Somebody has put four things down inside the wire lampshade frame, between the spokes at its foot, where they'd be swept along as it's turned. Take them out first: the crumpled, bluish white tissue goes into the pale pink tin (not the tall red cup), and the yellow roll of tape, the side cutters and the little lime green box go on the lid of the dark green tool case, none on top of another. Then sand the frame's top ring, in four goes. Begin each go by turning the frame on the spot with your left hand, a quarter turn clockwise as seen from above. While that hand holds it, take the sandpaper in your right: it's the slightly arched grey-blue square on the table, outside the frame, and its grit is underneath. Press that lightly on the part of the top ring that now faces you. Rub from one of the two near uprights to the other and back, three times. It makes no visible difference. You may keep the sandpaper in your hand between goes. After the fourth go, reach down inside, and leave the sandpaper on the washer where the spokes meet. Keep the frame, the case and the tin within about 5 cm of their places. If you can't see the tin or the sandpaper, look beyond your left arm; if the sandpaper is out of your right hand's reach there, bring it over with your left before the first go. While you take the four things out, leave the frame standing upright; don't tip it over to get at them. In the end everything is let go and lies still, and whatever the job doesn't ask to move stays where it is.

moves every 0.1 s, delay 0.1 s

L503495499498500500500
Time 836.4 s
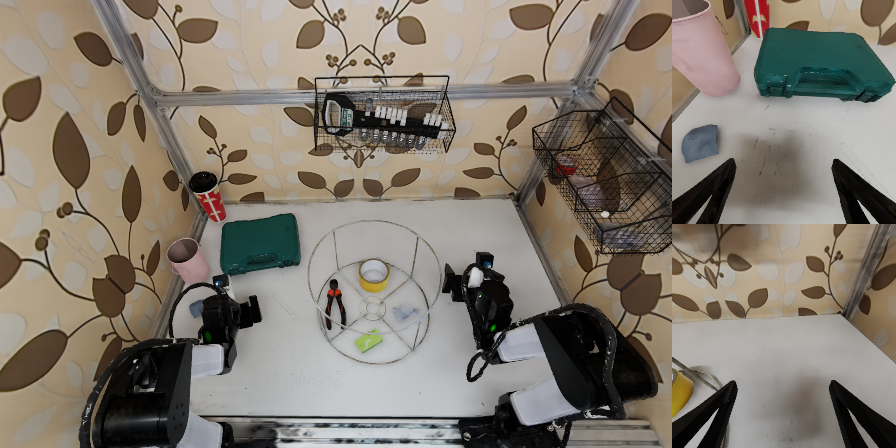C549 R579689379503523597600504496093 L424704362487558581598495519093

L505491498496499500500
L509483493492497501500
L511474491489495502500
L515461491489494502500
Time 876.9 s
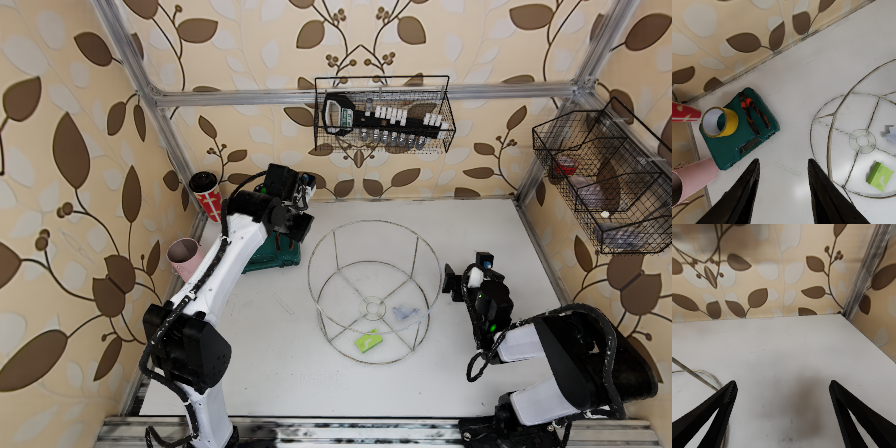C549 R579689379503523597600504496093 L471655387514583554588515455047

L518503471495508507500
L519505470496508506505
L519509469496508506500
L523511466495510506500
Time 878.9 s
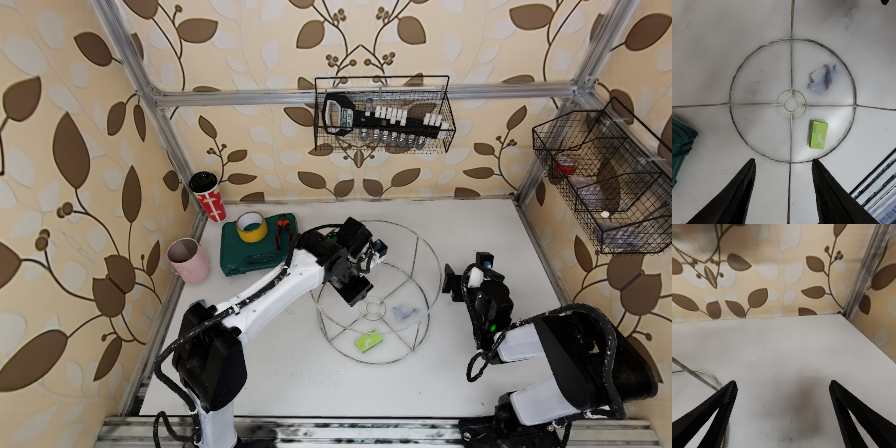C549 R579689379503523597600504496093 L505679354525594523561504421054

L513542475485509502500
L509539472485509503500
L507534473486508502500
L507533472486508502500
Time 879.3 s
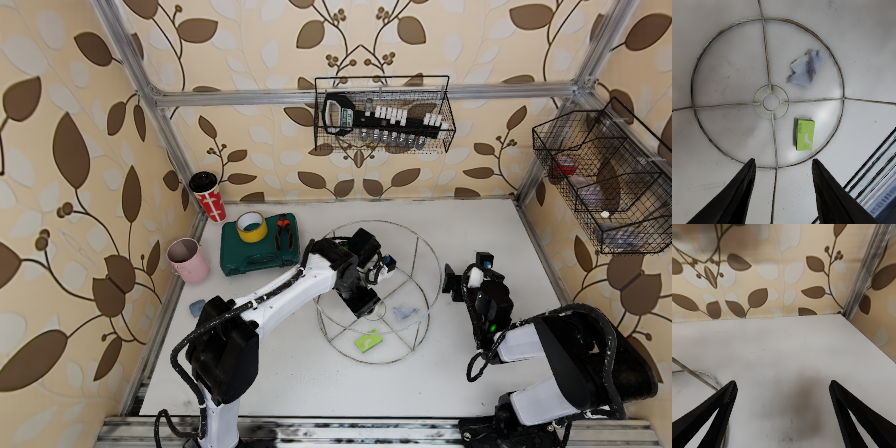C549 R579689379503523597600504496093 L510687349526596511555495417054

L505534472486508503500
L502529478488506503500
L499527481490505504500
L497525483492504504500
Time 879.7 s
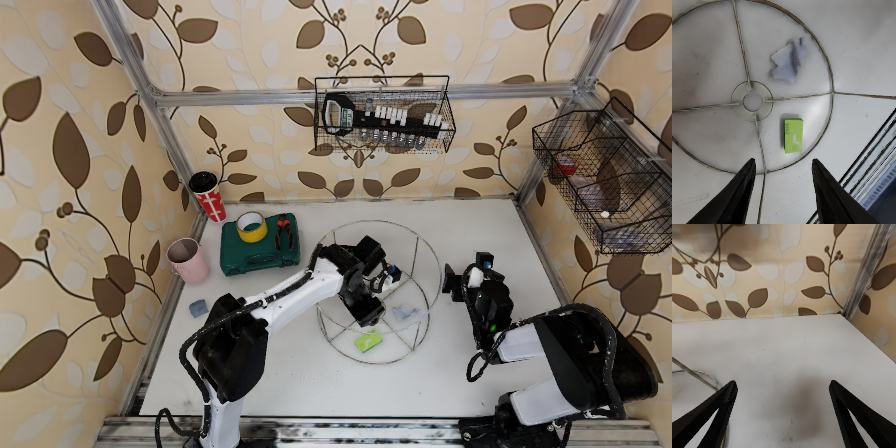C549 R579689379503523597600504496093 L512691345527596503551488415054

L497527483492504505500
L497527483492504505500
L497526485492504505500
L496526485493504504500
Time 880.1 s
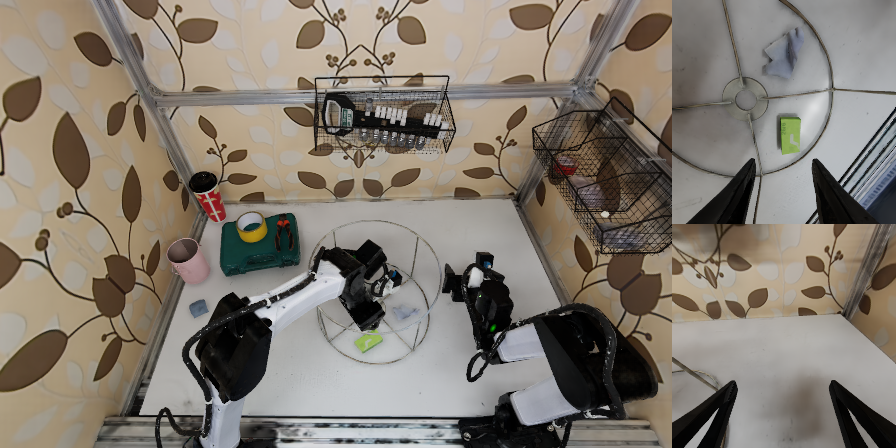C549 R579689379503523597600504496093 L512694343526597500550487415054

L496526485493504504500
L496524485493503504500
L497519487493503504500
L497517488494503504500
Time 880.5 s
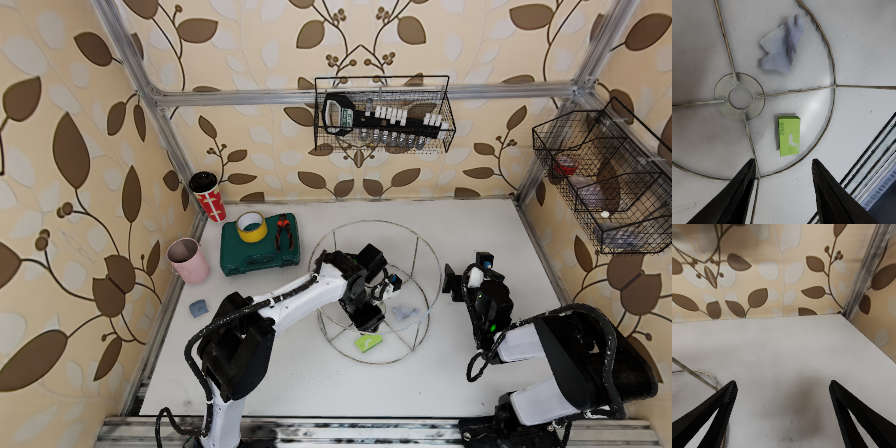C549 R579689379503523597600504496093 L512697342525597499550486414054

L496517488494503504500
L496516489494503503500
L496516489494503504500
L496515489494502503500
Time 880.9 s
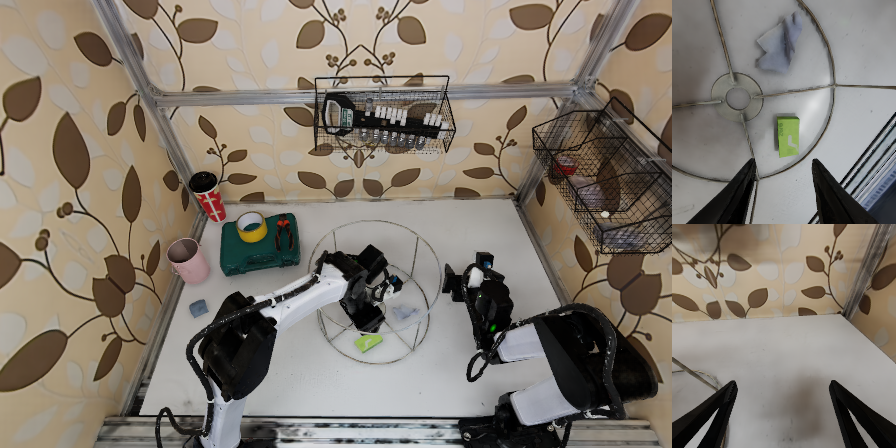C549 R579689379503523597600504496093 L512698341524597498549486414054

L496510491496502503500
L497504494497501502500
L498500498
hold
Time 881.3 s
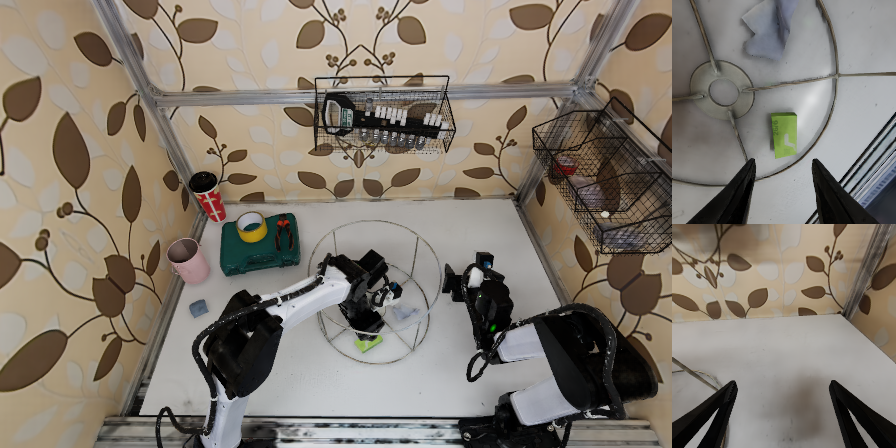C549 R579689379503523597600504496093 L511701339522597493548483414054

hold
L501499502
L501499502
L501499502
L501498502
L501498502
L501498502
L501498502
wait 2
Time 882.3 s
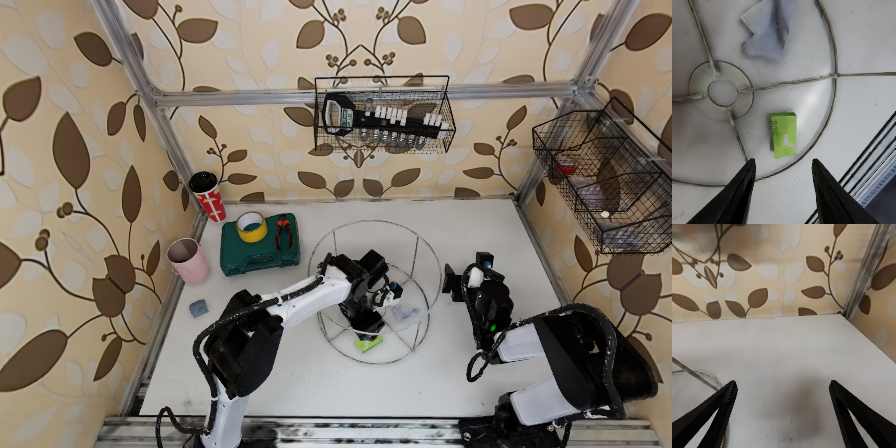C549 R579689379503523597600504496093 L511701339522597493548483414054

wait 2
L503505502502498498500
L507509504504497497500
L506519501503497497500
L505526498502497498500
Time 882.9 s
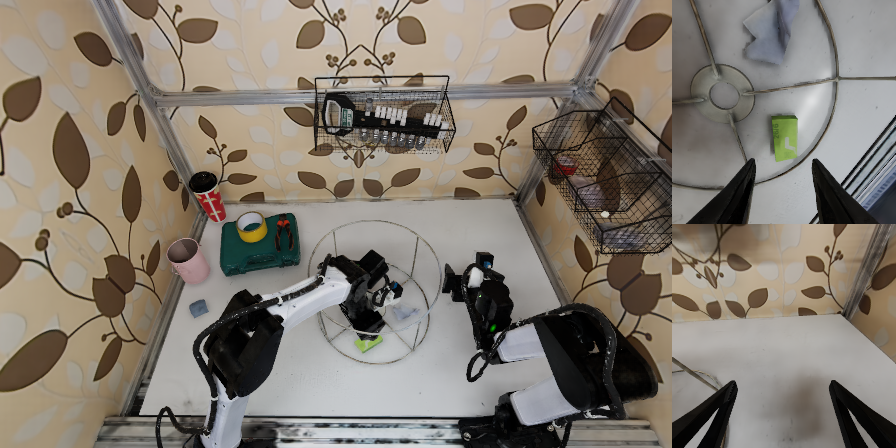C549 R579689379503523597600504496093 L512702339523597494548484414054

L504530497
L503531497501499500500
L503523499
L500520497500499501500
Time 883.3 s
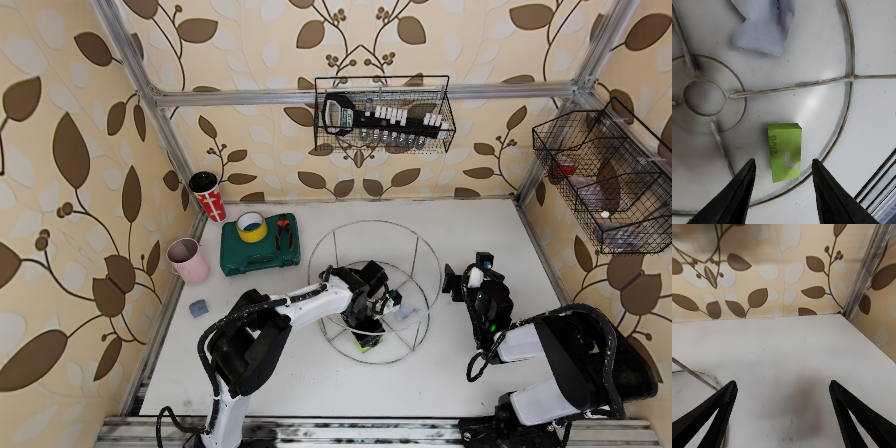C549 R579689379503523597600504496093 L513710338523597494549483414054

L498517496499499502500
L497515495
L497512495499499502495
L497508496500499502495
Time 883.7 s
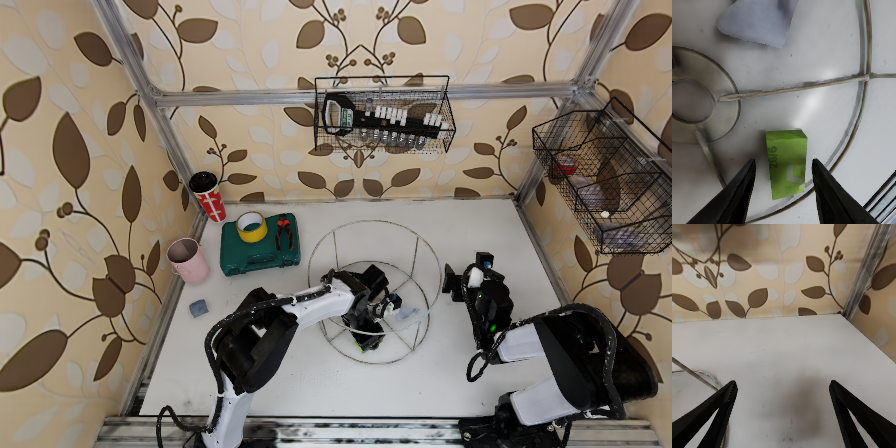C549 R579689379503523597600504496093 L513714338523597494549483414053

L497506496500499501492
L498505497500499501492
L497505497500499501492
L498503498500499501492
